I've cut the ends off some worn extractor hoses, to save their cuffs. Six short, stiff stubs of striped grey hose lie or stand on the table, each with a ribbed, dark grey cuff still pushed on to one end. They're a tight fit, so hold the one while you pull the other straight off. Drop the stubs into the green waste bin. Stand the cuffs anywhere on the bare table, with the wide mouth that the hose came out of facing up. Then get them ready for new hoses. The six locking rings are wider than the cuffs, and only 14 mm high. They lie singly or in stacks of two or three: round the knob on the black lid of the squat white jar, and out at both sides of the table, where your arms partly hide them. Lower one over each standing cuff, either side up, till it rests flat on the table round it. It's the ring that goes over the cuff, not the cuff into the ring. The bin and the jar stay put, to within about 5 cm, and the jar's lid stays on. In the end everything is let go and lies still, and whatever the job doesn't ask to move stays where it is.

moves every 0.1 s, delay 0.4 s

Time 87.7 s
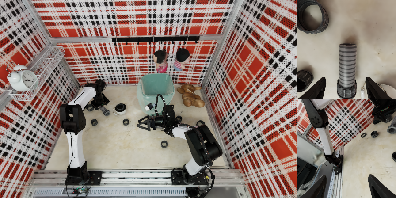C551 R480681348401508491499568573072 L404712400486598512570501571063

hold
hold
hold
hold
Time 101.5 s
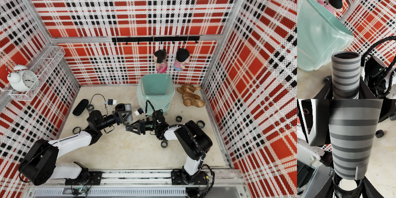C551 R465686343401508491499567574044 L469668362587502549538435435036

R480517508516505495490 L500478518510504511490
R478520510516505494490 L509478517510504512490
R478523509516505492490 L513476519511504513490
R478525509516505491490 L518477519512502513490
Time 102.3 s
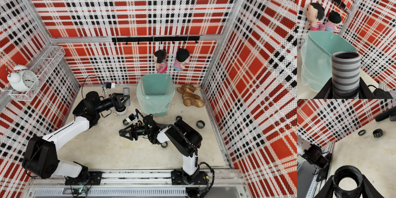C551 R453696340401516495504550586044 L467649378586504550546454424036

R480524509517505491490 L532486521513498512490
R479523509517505491490 L534487521514498512490
R478524509517505491490 L534489522514497512490
R479523510516505491490 L534491521514497512490
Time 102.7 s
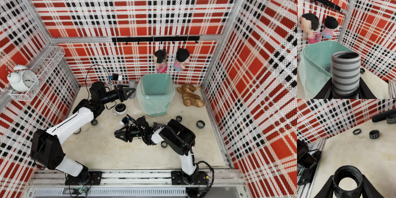C551 R443703341403524502510534593044 L478641386587507549549470418036

R482524510515505491490 L535495522514497512490
R485524510514505491490 L535498524515498512490
R489522509512504492490 L532500523514498512490
R495524507509503494490 L532505523515498512490
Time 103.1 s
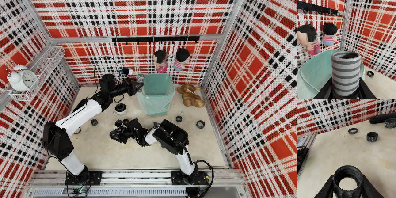C551 R435707342405529508514520597044 L488636392586509551551485416036

R500526506506503495490 L532508524516498513490
R503525505504502496490 L528508521515498511490
R502520504503501498490 L525512521514499511490
R501513503503501500490 L522515521514499511490
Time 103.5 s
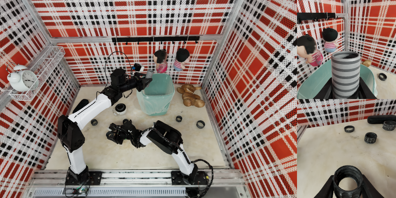C551 R429712344407533515518506598044 L500635399584510553553503415036

R500508502503500501490 L519511519512500509490
R500505502503500502490 L516508516510500507490
R500503502502500502525 L510505507506500505528
R501503501502500501525 L506501501504500503528
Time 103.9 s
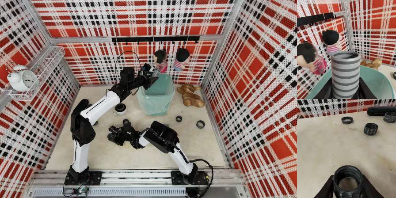C551 R430720344409537517519503598044 L509638408582511556552522418036

R501502501502500501522 L504499498503501502525
R501502501 L504498497
R504493500 L499499491503501502510
R507484500 L494500485504501504510
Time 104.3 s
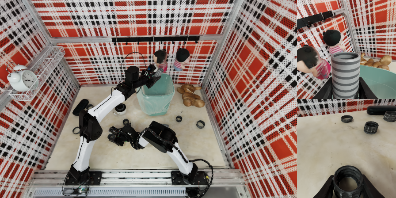C551 R429722345409537518520502598056 L512641412581512557551531420050

R516475500501500499494 L485501474505501506506
R524465501501501498494 L475489464508501507500
R527462502 L473473462511501504500
R535471505501500496500 L472465462515501503500
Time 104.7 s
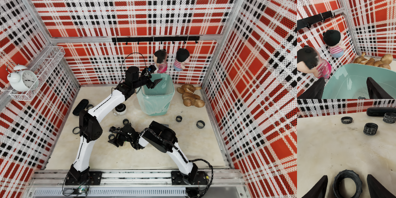C551 R429721345408536518519501598068 L512645412581515557550533420072

R544486507499499493500 L473472462516501503500
R552498506498499490500 L472487462514501506500
R540501501498498492500 L481492473511501505500
R539499498498497493500 L483494475512501504500
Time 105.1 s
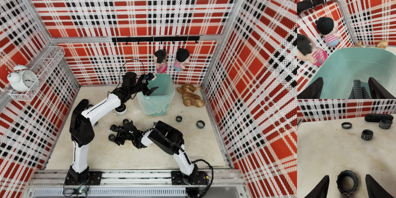C551 R433711344408535519520499598063 L505649404579522557546538420072

R541498498498496494500 L482496474513501504500
R548496498498496493500 L478502469513500505500
R539496499499497495500 L484493475512500503500
R539496497499496496500 L486489477514500502500
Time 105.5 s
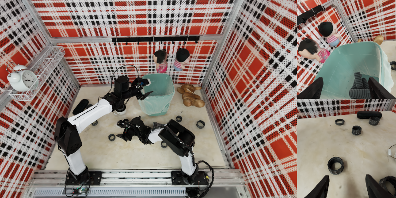C551 R447708350411541521522498597063 L497647393579521558542550424072

R541500495498496495500 L486491478515500502500
R548500494497495494500 L483500474514500503500
R539498495497496496500 L488497480512500502500
R538498493498496496500 L489495481513500501500
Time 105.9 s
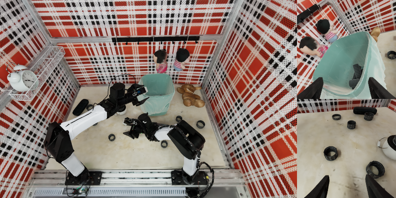C551 R458706352413544521522496597063 L492651386577523559538558428072

R541502491497495496500 L489495481514500501500
R547502491496495496500 L486501477514499502500
R538501492497496497500 L490496482512499501500
R537501489497495497500 L491494484513499500500
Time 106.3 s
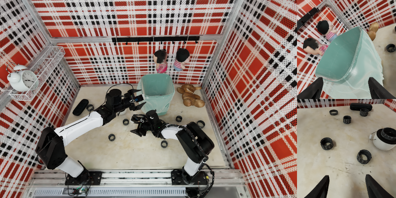C551 R469704355415547522522495597063 L488655380576522561534566433072

R539503487496495496500 L490494484514499500500
R546502489496495496500 L488500481514499501500
R537501489496496497500 L491497484511499500500
R534500488497495497500 L492494486512499499500
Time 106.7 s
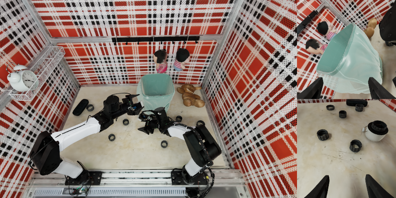C551 R481703358416550522522494597063 L485659375575520563531573439072

R535498490497495497500 L492494486512498499500
R541495494498495497500 L490499483513498500500
R533494494498496498500 L492496486511499500500
R531496490497495497500 L492495487511499500500
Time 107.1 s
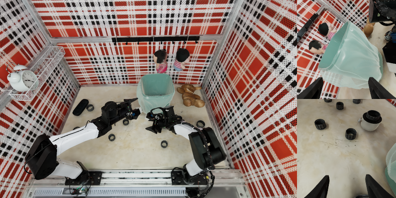C551 R493705359419555521522495597063 L482663371574517565529579446072

R533500488495494496500 L492494488511498499500
R540501490495495496500 L491498484512498500500
R531503490494496497500 L493497487510499500500
R529508486491494497500 L493495489510498499500
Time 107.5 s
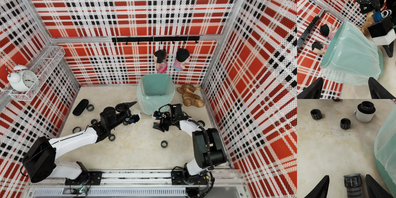C551 R506704362422559522521492597063 L480666367573514567527584453072

R530510486490493496500 L493494489510498499500
R537510490489493494500 L492497486511498500500
R530507488491495496500 L493496489509498499500
R522513485490494495500 L493496488511498500500
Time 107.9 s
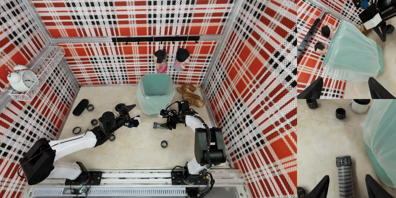C551 R517704364426564522520490597062 L479668364572512568525588459072

R517518484488494495500 L492497487512497500500
R512517486489495496500 L493498488510498500500
R503516486490497498500 L494498489513497501500
R495513484492499500500 L494495490515496501500
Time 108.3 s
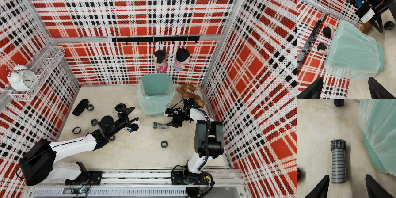C551 R528706367430569517516491598062 L478670361571508570523591467072

R493510485493500501500 L495496491513496501500
R495509485493500502500 L499498498509497501500
R497508483492501502500 L502496504507497500500
R498507483491501502500 L503497505505498500500
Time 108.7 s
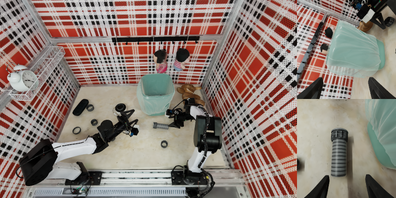C551 R530711368433573512511494599062 L477672358570505572520595474072

R498506483491501502500 L504494505504499499500
R498506483491501502500 L505489505503500497500
R498505484491501502500 L506487505503500496500
R498503487493501502500 L506488505503500497500
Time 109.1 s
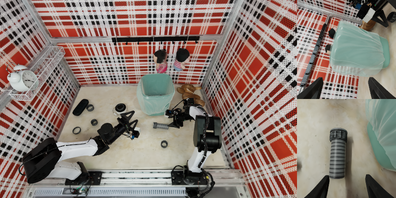C551 R530712368433573513510492599062 L477673357568501573517597483072

R499501493496501502500 L505491505502500497500
R499499497 L504491504502500497500
R499498499 L502492502502500497500
R499498501 L501492501502500497500
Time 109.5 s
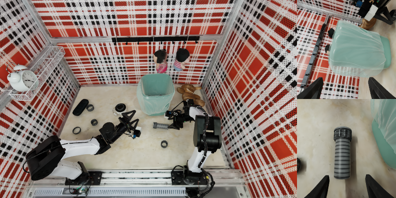C551 R529713365433574509511497599062 L478674359567501574516597484072

R499498501 L500491500502500497500
R499498501 L500492500502500497500
R499498501 L500492500502500497500
L500493500
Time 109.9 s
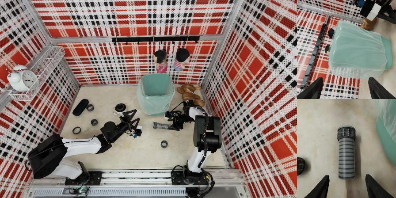C551 R529714364433574507511501599062 L479673360567501574516597484072

L500495500
L500497501
hold
hold
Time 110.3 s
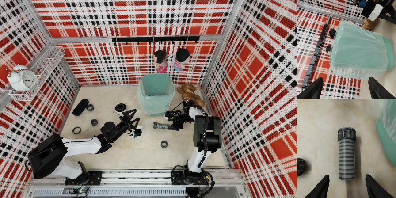C551 R529714364432573507511501599062 L479672360567499574518597485072

hold
hold
hold
R496505501
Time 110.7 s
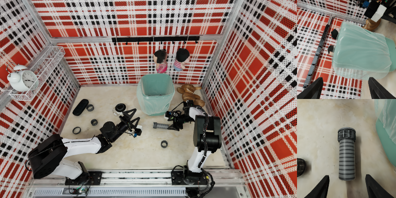C551 R529713364432573507511501599062 L479671360567497574519597486072

R490510501
R484518502500502500500
R478522503
R479522506
R482521509
R488518510502502499500
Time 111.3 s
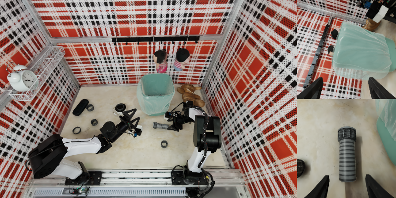C551 R527716363432573507512501599062 L480671360567497574519597486072

R491515509
R495511507
R497509506
R499508504
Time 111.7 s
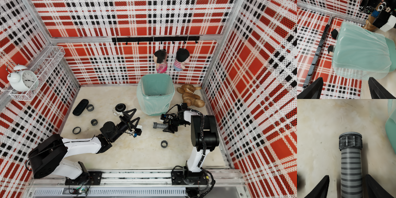C551 R521721363431572507512502599062 L480671360567497574519597486072

R499508502
R500508501499500498460
R500507500499500498460
R500507500499500498460
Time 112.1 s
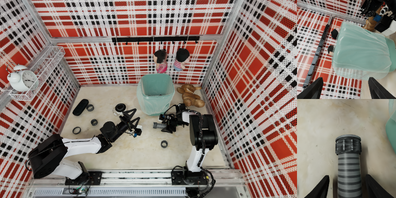C551 R519723364431572509513501599062 L480671360567497574519597486072

R500507500499500498466
R500507500499500498466
R501507500499500498466
R501506500
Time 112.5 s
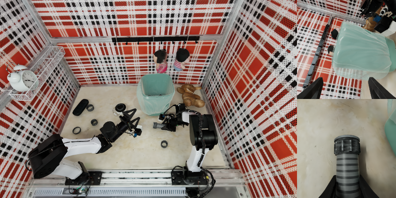C551 R519723365431572509514500599035 L480671360567497574519597486072

R501506499
R501497500
R501488500
R500472498498502498490
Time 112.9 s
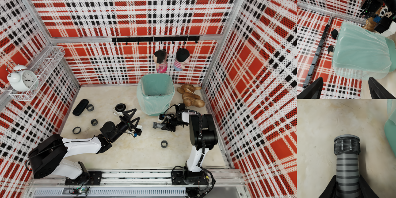C551 R518723365431571509514500599035 L480671360567497574519597486072

R499457496498505499490
R495443494498509501490
R490434494499512503490
R486436495497513503490
R485441495494514503490
R486447497492515503490
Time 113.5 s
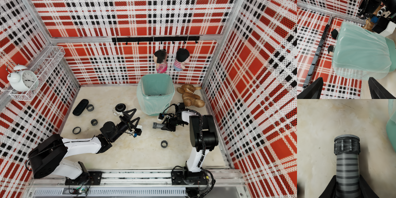C551 R518719363432573508516505599035 L480671360567497574519597486072

R487449498492515502490
R487451500492515502490
R487452501492514501490
R487455501492514501490
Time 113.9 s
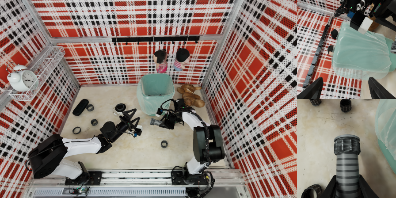C551 R513703360432572511526510596035 L480671360567497574519597486072

R488457501491513501490
R489459501491513502490
R489461501491513502490
R489466501490513502490
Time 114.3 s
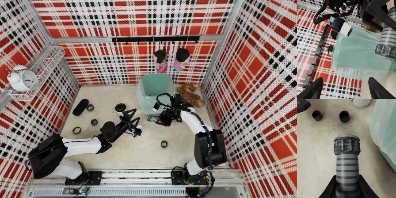C551 R508693360433574512538520590035 L480671360567497574519597486072

R489470500488512501490
R490474502488512501490
R490476502487512501490
R490477500487512501490
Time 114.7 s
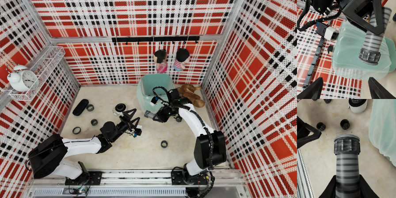C551 R504683360434575511548530583035 L480671360567497574519597486072

R490477500488512502490
R491477499488512502490
R491478499488512502490
R491479500488512502490
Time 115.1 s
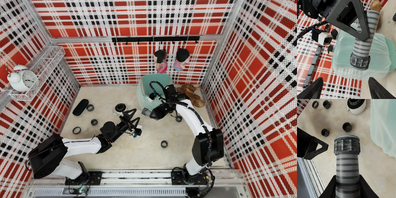C551 R499678361436576507557542571035 L480671360567497574519597486072

R491479499489512503490
R494480499491510503490
R495481499494509503490
R496482500497505503490
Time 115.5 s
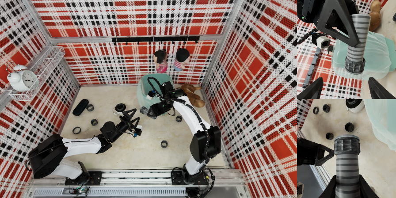C551 R496674360436577503564552557035 L480671360567497574519597486072

R497484501500503503490
R498485502502501503490
R498485502503500503490
R498485502504500503490
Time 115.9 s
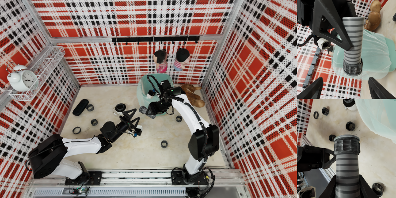C551 R495673360436577501569556545035 L480671360567497574519597486072

R498485502504500503490
R498487502504499503490
R498490501503499502490
R499492500503499502490
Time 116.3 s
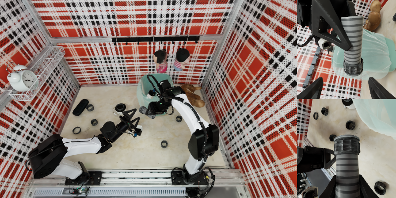C551 R495673360437577500570557542035 L480671360567497574519597486072

R500495499
R500497499
R500497499
R501497499
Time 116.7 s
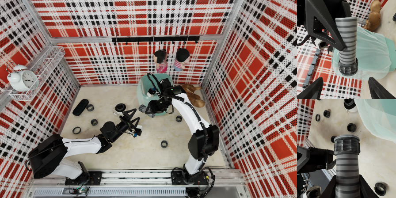C551 R494670360435576502569557543035 L480671360567497574519597486072

R501497499
R501498499
hold
hold
R500503501
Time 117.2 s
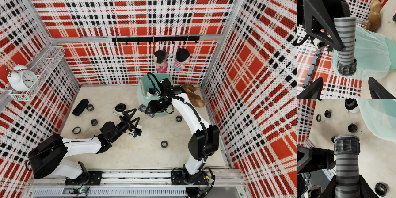C551 R494669360435576502569558544035 L480671360567497574519597486072

R500503501
R500503501
R500503500
R500503500
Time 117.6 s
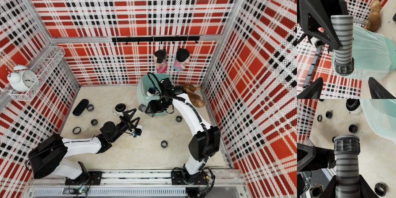C551 R494669360434575503568557545035 L480671360567497574519597486072

R500503500
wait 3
L505500506
L509499512
L514498520
L516497524
L515498524
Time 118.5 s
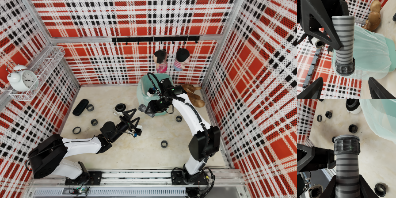C551 R494669360435576503568557545035 L480671360567498574519597486072

L513499521
L511500514
L510499508
L507500504499501501460
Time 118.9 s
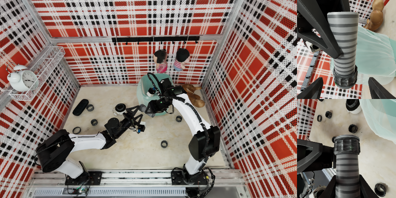C551 R494669360435576503568557545035 L484671366567497574519597486072

L505502501499501501460
L503503500499501501460
L502500500500501500460
L502500500500501500460
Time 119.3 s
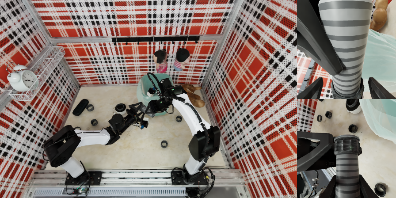C551 R494669360435576503568557545035 L488670371567497575520597487063

L502500500500501500460
R504500497 L499501503
R506499494 L496501505
R509498490 L494502507
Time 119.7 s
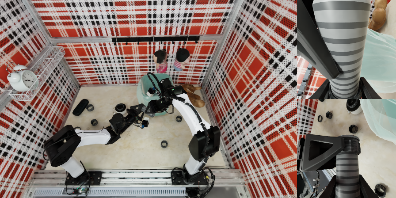C551 R494669360434575503568558546035 L488670372567498575519597486044

R511496486 L490502510
R512494483 L488501512
R513491481 L485500514
R512491482 L485499513501497499490
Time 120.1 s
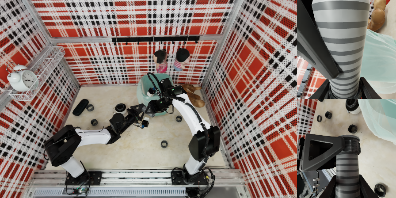C551 R494670360435576503568557545035 L489671372568499573518597485044

R512491482 L486499513501497499490
R513487484502500501490 L485501513500498498490
R514484484505501501490 L484502515498499496490
R512471495509504501490 L477505519494497493490
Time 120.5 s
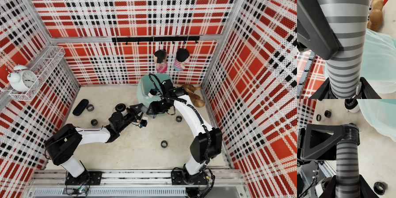C551 R497670357435576502569557544035 L486673375568500573517597484044

R509461506513506501490 L472506520492496489490
R506463513512506501490 L477504514492496489490
R506462524514508501490 L476506512492496488490
R507463530514509500490 L475509511491496488490
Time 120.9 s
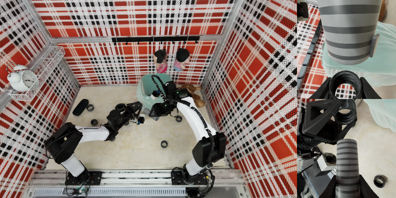C551 R500668354435576503570557544035 L481674380566501575518597482044

R507464536515510500490 L472513512490495487490
R508472544515511499490 L469518512488494487490
R509481549514511499490 L469520511487495486490
R510485551514511498490 L470519510488495487490
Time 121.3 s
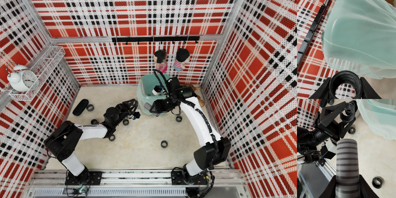C551 R501658357435574514571553546035 L474676386561501579528593476044

R510488553516512498490 L470518510488495486490
R511489554517512498490 L470519510488495486490
R511490554518511498490 L471519509489495486490
R511494557517511498490 L471519509489494487490
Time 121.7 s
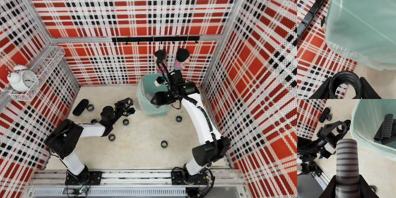C551 R503652368437572529575548545035 L464680392556504583541586469044

R511497559517512497490 L471519509488494487490
R511498558517512497490 L471518509489495487490
R511497555517511498490 L468521512487494485490
R512497553516511498490 L466524514486494484490
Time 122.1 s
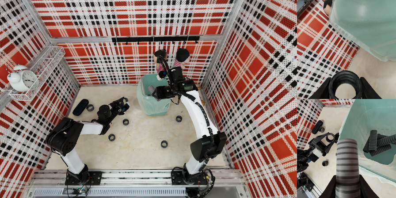C551 R505652381442570542580541543035 L454684397550507587554576463044

R510496543513509498490 L474519511488495487490
R509494537511508499490 L474515513488495486490
R508491531511507499490 L473515515488495486490
R507487526510506500490 L475514513489495488490
